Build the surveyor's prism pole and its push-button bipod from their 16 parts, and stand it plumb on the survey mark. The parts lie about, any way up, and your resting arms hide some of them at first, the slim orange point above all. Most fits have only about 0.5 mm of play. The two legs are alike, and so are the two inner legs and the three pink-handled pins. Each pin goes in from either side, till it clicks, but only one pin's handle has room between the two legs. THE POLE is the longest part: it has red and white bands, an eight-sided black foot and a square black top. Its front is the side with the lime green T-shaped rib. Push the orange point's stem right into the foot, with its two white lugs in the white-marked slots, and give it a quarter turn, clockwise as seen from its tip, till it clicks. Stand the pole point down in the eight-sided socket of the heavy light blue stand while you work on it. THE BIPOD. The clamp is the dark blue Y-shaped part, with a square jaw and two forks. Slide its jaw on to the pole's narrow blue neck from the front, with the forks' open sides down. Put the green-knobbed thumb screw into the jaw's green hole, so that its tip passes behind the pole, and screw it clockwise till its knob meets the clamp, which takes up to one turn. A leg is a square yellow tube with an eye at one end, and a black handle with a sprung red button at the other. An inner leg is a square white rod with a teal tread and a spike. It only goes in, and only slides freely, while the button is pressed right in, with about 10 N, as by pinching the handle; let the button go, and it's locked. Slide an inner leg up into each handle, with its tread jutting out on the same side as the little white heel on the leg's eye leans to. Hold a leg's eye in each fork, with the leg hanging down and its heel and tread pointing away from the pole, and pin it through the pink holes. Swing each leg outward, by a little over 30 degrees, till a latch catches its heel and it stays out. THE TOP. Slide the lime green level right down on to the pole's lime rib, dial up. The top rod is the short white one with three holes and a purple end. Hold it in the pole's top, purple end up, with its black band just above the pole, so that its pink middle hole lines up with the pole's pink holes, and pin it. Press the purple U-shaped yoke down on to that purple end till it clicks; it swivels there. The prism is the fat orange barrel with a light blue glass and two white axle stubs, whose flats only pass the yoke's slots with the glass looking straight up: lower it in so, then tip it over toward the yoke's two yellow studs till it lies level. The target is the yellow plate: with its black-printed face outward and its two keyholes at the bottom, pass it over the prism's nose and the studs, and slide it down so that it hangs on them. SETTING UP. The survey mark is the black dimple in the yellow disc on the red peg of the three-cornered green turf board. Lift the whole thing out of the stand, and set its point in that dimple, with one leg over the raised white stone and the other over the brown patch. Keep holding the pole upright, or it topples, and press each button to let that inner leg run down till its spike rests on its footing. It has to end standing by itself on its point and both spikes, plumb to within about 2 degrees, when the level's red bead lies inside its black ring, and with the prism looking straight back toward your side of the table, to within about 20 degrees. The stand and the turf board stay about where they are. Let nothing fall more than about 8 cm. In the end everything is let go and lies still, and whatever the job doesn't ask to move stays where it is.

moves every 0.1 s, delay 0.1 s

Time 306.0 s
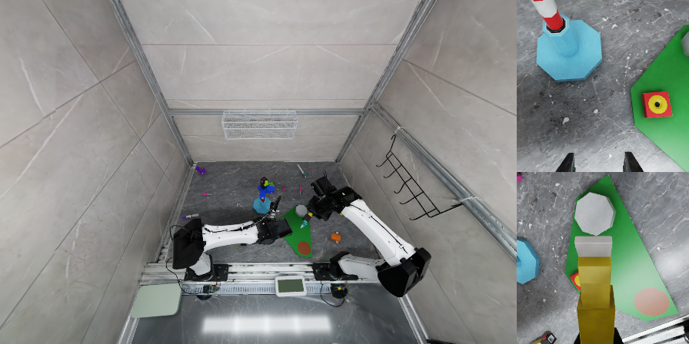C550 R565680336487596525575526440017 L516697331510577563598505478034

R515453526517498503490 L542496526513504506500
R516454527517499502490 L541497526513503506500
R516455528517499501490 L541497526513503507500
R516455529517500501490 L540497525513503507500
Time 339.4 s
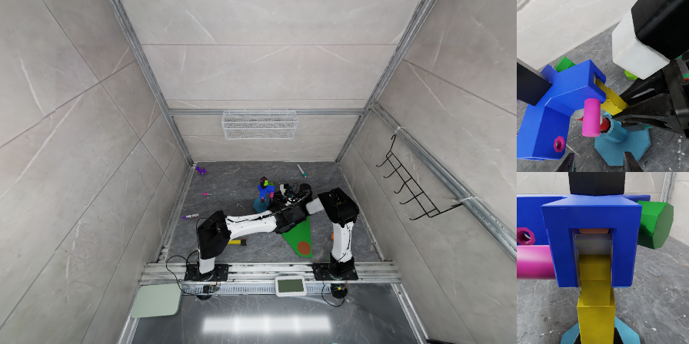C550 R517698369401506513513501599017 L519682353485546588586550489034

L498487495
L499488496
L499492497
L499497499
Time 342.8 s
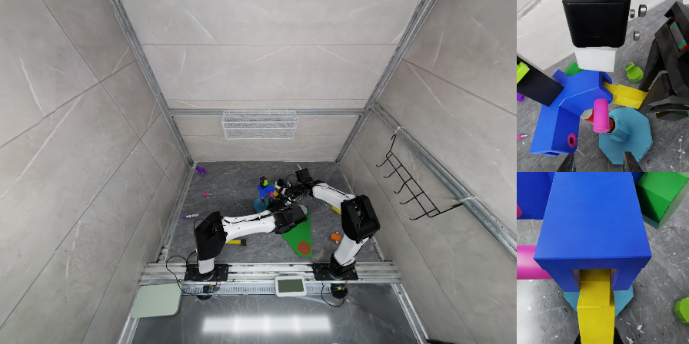C550 R526697369421561510513500599017 L518678352485545588586550489034

R502499499
hold
hold
hold
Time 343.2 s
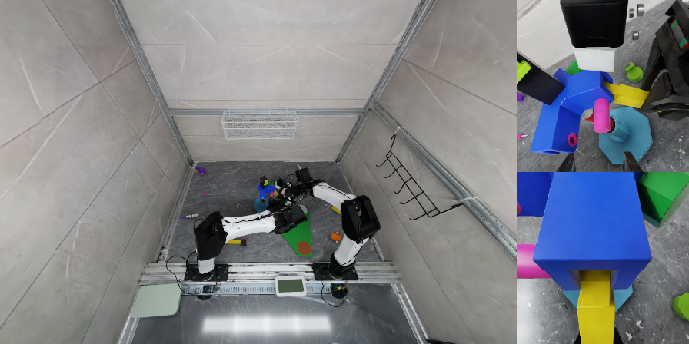C550 R526696369422562511513500599017 L518678352485545588586550489034

hold
hold
hold
hold
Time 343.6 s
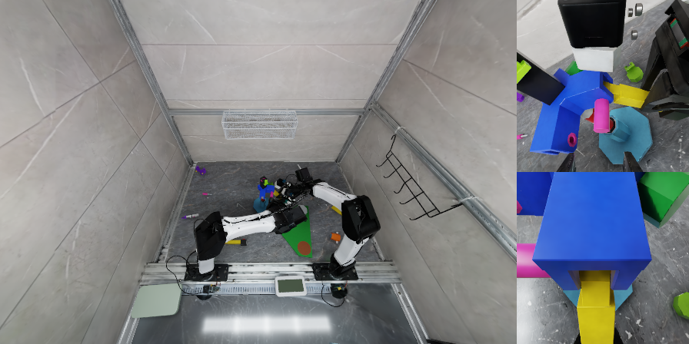C550 R526696369423562510513500599017 L518678352485545588586550489034

R500500499499499501540
R500500499500499501540
R500500499500499501532
R499502497
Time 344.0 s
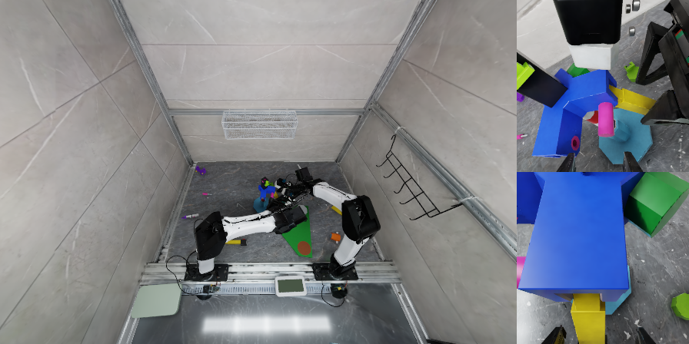C550 R526696369423562511513499599056 L518678352485545588586550489034

R499502498
R500502498
R500502498
R499502498
R499502498 L496496499498499499500
R499503499499500500500 L493492498497498498500
R499503499 L484484495494495497500
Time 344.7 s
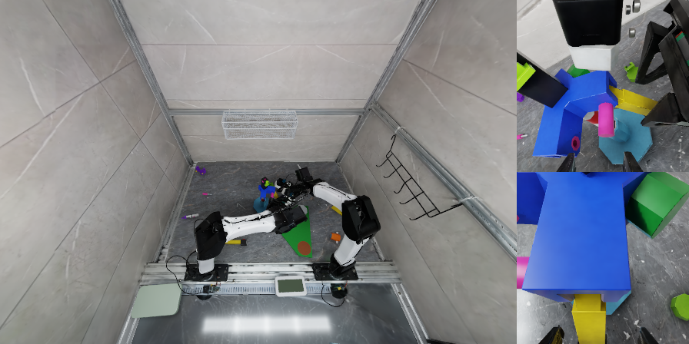C550 R526696369422562511513499599057 L518678352485545588586550489034

R499503499 L475479491490492496500
R502502499 L466474487487489496500
R503501499 L458471485485486496500
R503500499 L462481487487488498500
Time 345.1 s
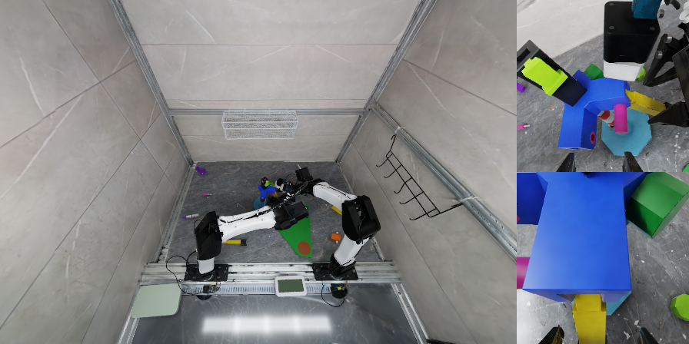C550 R526696369422562511513499599057 L516670351482551584589544492034

R506497497 L457485486487486499500
R510494497 L453488486487485499500
R516489495 L447492491488481495500
R521483494 L443498497490479493500
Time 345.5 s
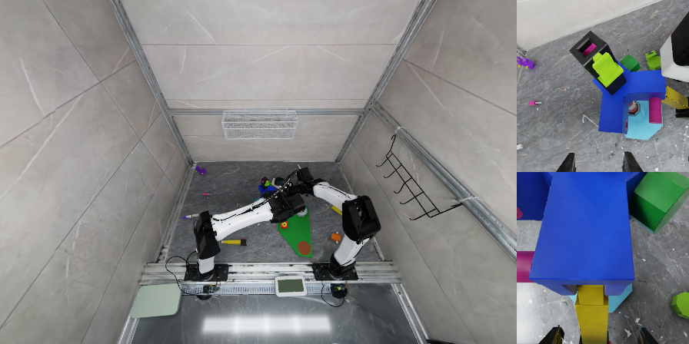C550 R528695368423563510513500599057 L506663349474560575593538502034

R518482483497498497500 L441506501493479491500
R514484472495495495500 L442508502496480489500
R508489473495495495500 L456507499497485491500
R505495466493493493480 L465506500499487490500
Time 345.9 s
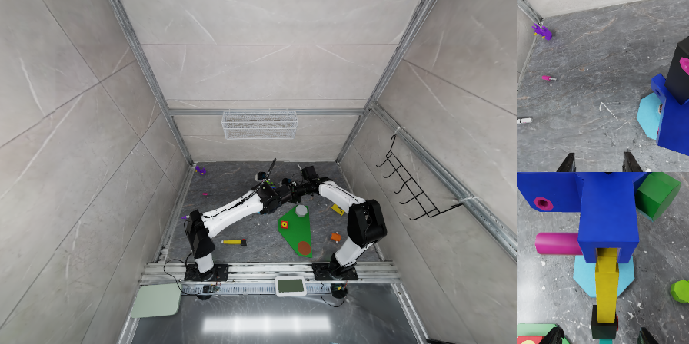C550 R533690363424565508511501599057 L488665352463566565593532520034

R501500460491492490480 L469508503500487489500
R499502456490491488488 L467510503500487489500
R493503454492491485500 L463509505501485488500
R491505455493492483500 L463508506502485488500
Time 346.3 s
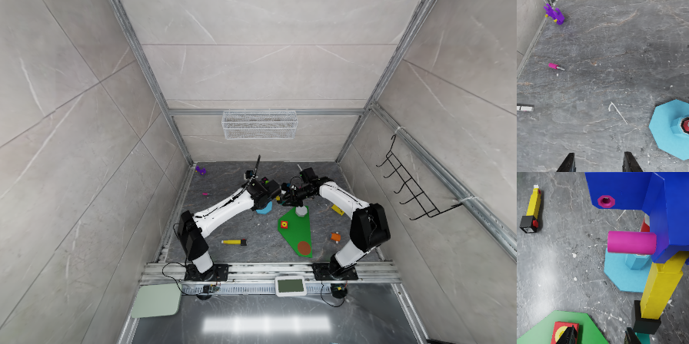C550 R532690351429570495502509600037 L479668355460568561591524533034

R491506460494493483500 L467508504502487489500
R486507466497496482500 L468509504502487489500
R481508471499499482500 L469509504502487489500
R476509473501500481500 L468509505502487488500
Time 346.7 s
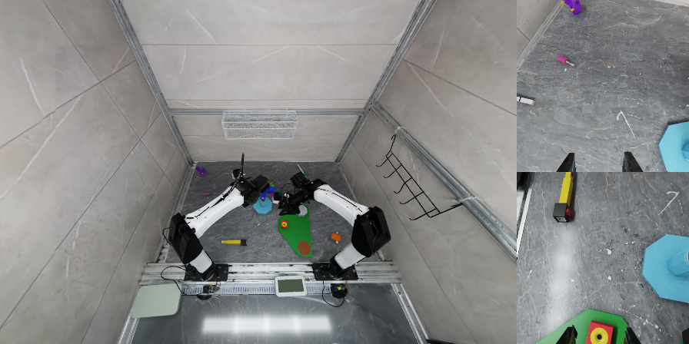C550 R525691338440579485492512599037 L469671358457570557587515547034

R485506485501503486500 L478506502502491491500
R485506489503505487500 L479507502502492491500
R483509489505506487500 L477508503503491491500
R474509484507504486500 L472510503503489490500
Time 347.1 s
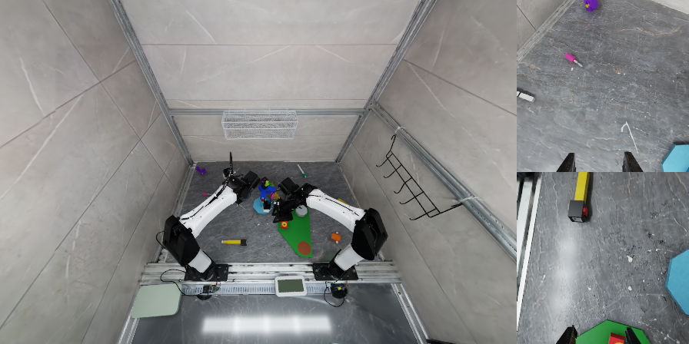C550 R518693331450585486491511599037 L461673361456572554582508556034

R477507489506503489500 L477506502503491492500
R477508494507506490500 L479506503503491491500
R476512496508507490500 L478508504504491491500
R469515491509507490500 L472511505504489490500
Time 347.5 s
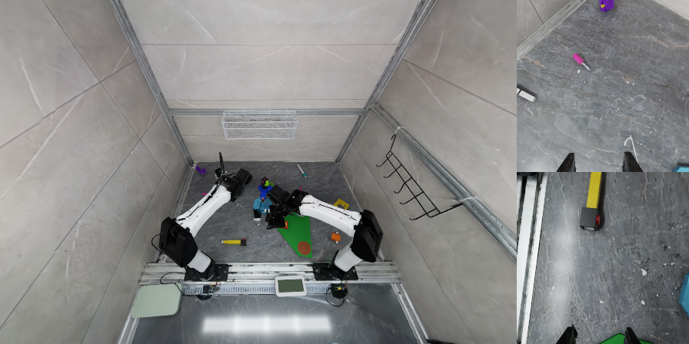C550 R510693324456589489489507599037 L454675364455573552576502565034

R474512493508505492500 L478508502503491492500
R473513499507507493500 L481509505502492491500
R470515503506509493500 L481513508501491491500
R463518501506509493500 L477519510499489490500
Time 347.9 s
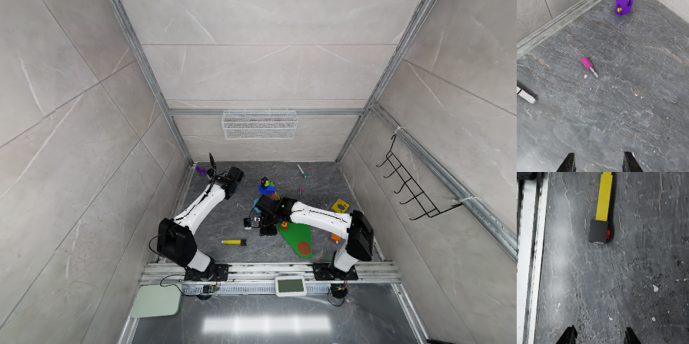C550 R500696318463593494491502600037 L445677367454574548568494573034

R460523498504507492500 L475526512496488490500
R460525499503508492500 L479532513493489490500
R461526503503509492500 L481531515493490489500
R476521505502508493500 L489519512496493490500
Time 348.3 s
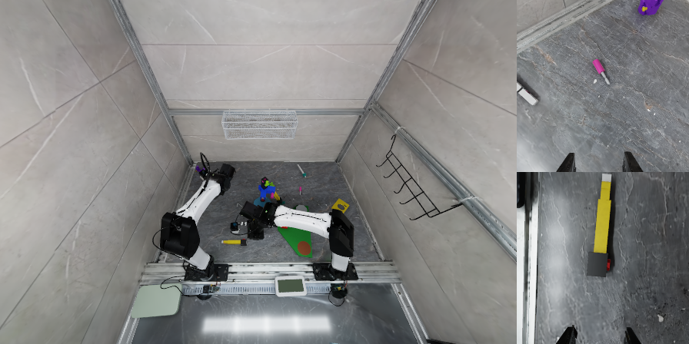C550 R486702316467594496493501600037 L436686371453580536556496583034

R478522501502507492500 L488517513497492490500
R476523500502507491500 L486519514497490489500
R470524500502507491500 L484523515496489489500
R477526498502506491500 L479529515494487488500
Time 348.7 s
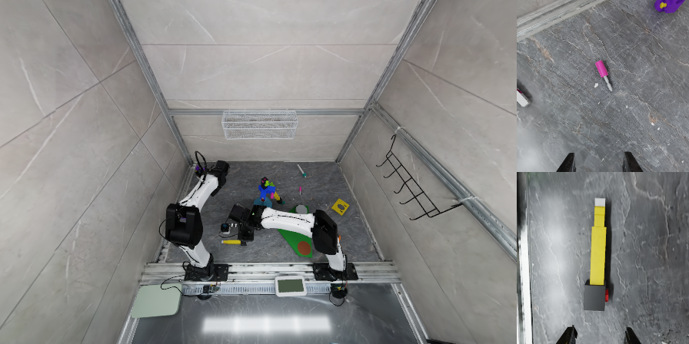C550 R475706315470595498497502600037 L430692377455585529547494588034

R488524498502505491500 L479529515494487487500
R495518501502505492500 L483525513494488488500
R499513504503504494500 L483526510493488488500
R502511504503504495500 L484526508493487487500
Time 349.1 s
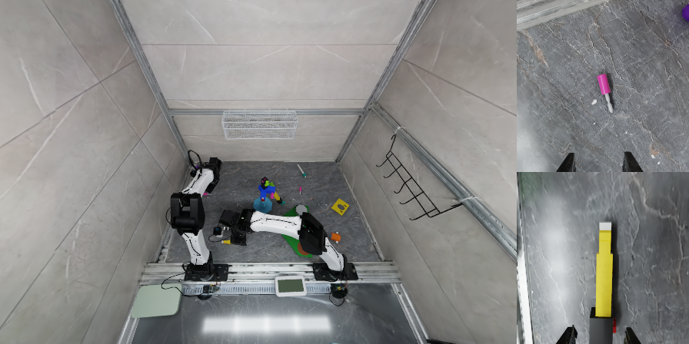C550 R471710313473596497499502600037 L423699383459589521535494593034

R504511504503503495500 L485525506493488488500
R504511503503502495500 L486523503493489489500
R504511503503502495500 L491520500493490490500
R503511503502502495500 L494517499494492490500
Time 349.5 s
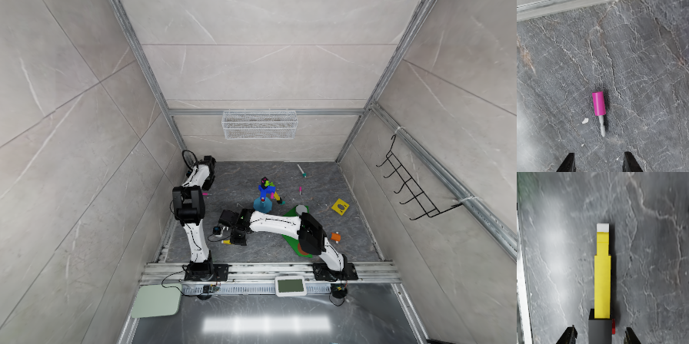C550 R471710314474597499500502600037 L416706390465593513522495597034

R502509502502502496500 L496514496494493491500
R502506502501501497500 L496513494494494492500
R502502501 L498510493495495493500
L499510493495495494500
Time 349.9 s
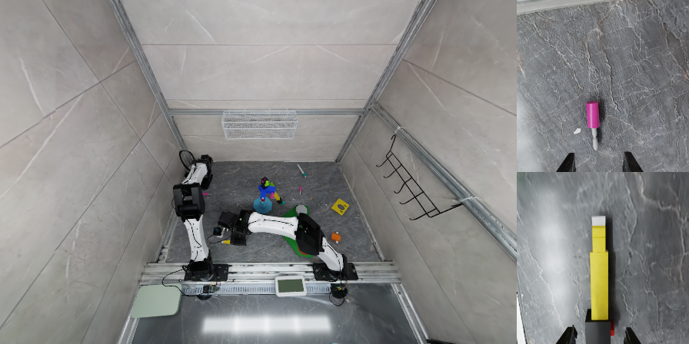C550 R472713314478598500502500600037 L413709392469595510517495598034

L499510493495495494500
L498510494495495494500
L498511493495495494500
L499509491495496495500
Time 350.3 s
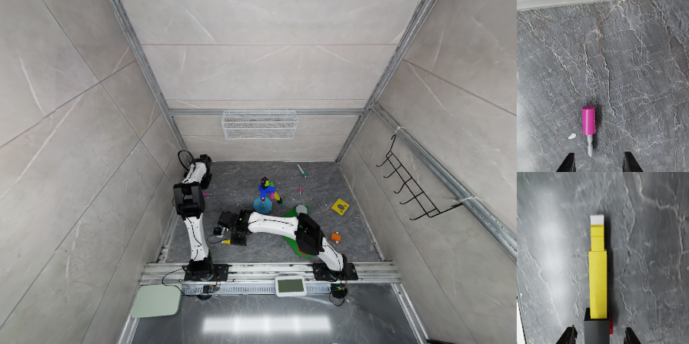C550 R472713314478598501502500600037 L412711393471595508513496599034

L502506490495497495500
L503504490496498496500
L503503490496498496500
L503504490496499496500
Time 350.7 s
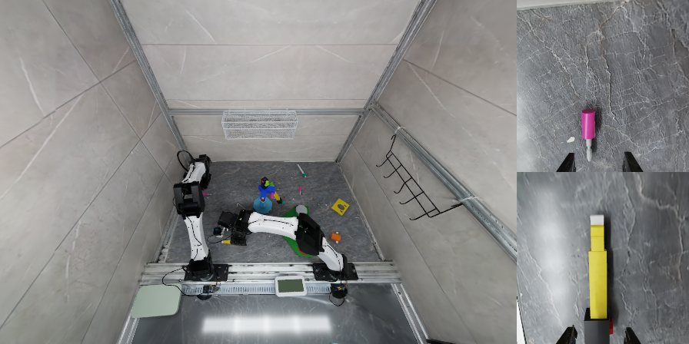C550 R472713314478598501502500600037 L411712393472596507511496599034

L503504490496499496500
L502504491496499497500
L502503493497499498500
L501503495
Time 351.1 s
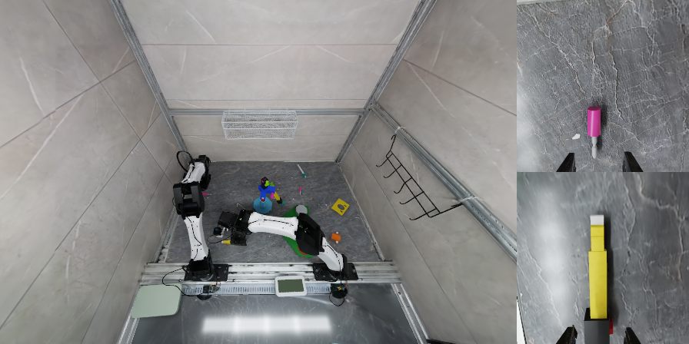C550 R472713314478598501502500600037 L412712391474597504510498599034

L501502498
hold
hold
hold
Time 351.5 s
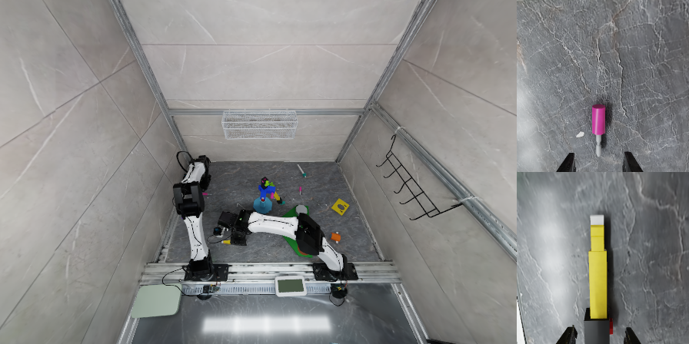C550 R472713314478598501502500600037 L412713391475597503510499599034

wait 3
R498508500 L499508500
R497515500 L498515500
R496523500 L496523500
R496528500 L495526501
R498529499 L495524503
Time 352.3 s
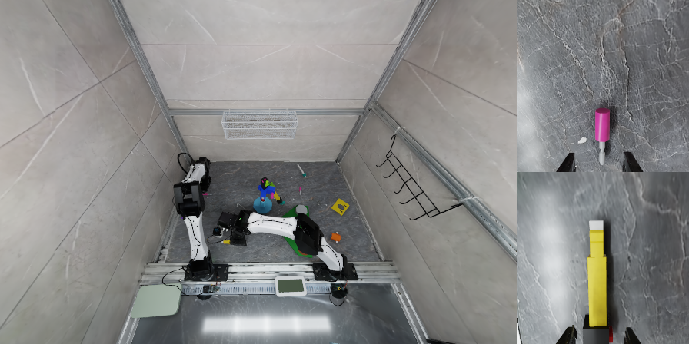C550 R470715314477597500502500600037 L412717390475597502510501600034

R498525498 L496517505
R498520498 L497513505
R498517498 L497511505
R500517498 L497511503
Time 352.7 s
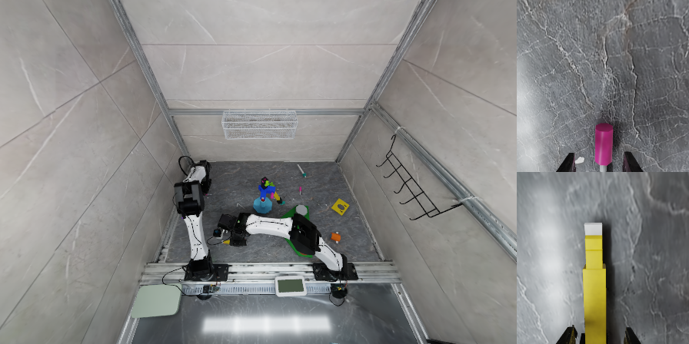C550 R469721315477597501502500600037 L411723390475597502509500600034

R501518497 L497511503
R501519497 L498511503
R501519497 L498512502
R501517497 L498510502
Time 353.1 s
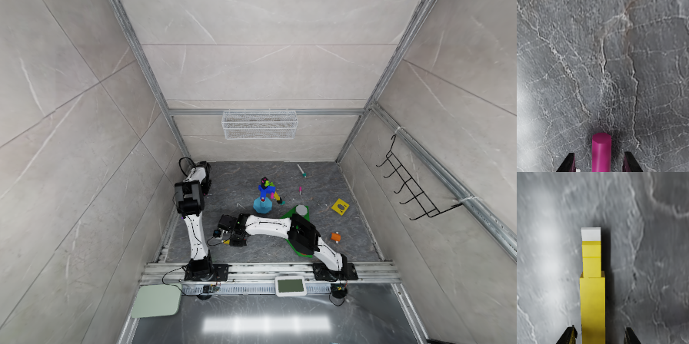C550 R469724315477597501502500600037 L410725391475597502508500600034

R502514496 L499508501
R503511496 L499505502
R503510496 L499503501
R504509496 L499503501
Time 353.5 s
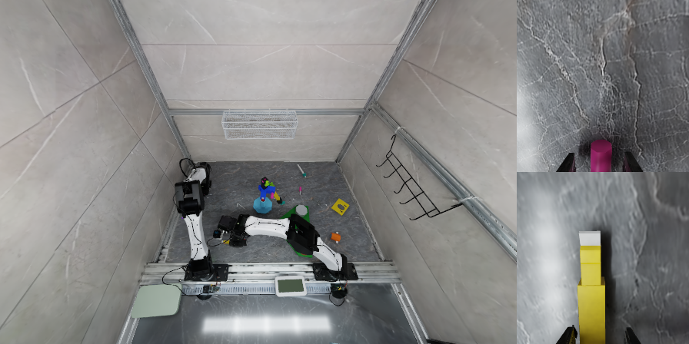C550 R468725315477597501502500600037 L410726391475597502508500600034

R504509497 L499502501
R503507497
R501504498
hold
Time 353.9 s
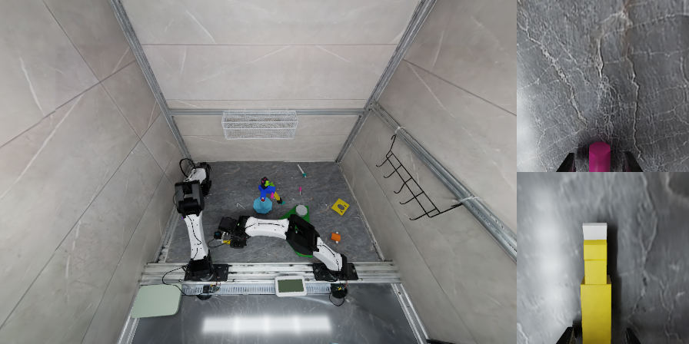C550 R469727314478598500501500600037 L410727391475597503510499600034

hold
hold
hold
hold
R501501501500500500463 L500500500500500500466
